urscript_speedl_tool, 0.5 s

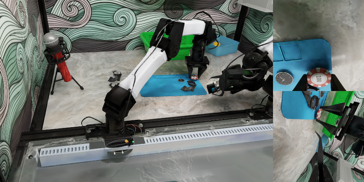R 373 463 909, -16 35 92, -36 -89 28, 8. L 286 529 1047, 2 100 9, 100 -2 0, 38. Camera 557, 1 51 86, 100 -2 0

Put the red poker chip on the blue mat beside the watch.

speedl(in_tool([0.000, 0.000, 0.000, 0.00, 0.00, 0.00]), a=5) # right
rq_move(255) # right
speedl(in_tool([-0.001, 0.000, 0.005, 0.01, -0.01, 0.00]), a=5) # left
rq_move(164) # left
